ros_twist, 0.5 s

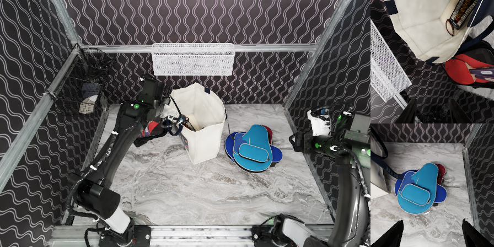R 252 -353 329, 70 1 -72, 1 -100 0, 77. L 420 161 331, 76 -10 -65, -55 43 -72, 44. Camera -137 62 892, 63 0 -77, 0 -100 0

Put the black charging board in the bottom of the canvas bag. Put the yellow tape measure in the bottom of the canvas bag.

right_twist: {linear: {x: 0.000, y: 0.000, z: 0.000}, angular: {x: 0.00, y: 0.00, z: 0.00}}
right_gripper: {position: 0.078}
left_twist: {linear: {x: 0.001, y: 0.000, z: 0.001}, angular: {x: 0.00, y: 0.00, z: 0.00}}
left_gripper: {position: 0.045}
